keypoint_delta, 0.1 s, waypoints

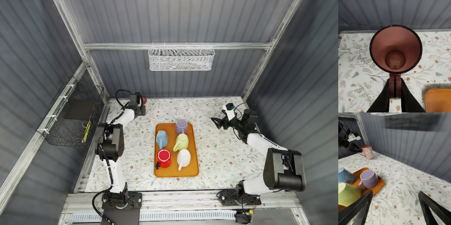R 294 701 544, -59 30 75, 78 0 62, 91. L -210 782 654, -2 75 66, 100 1 1, 16. Camera 901, -1 78 63, 100 1 0

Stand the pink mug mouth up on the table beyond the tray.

R500501500500498500500498500 L499492498486495506518496506
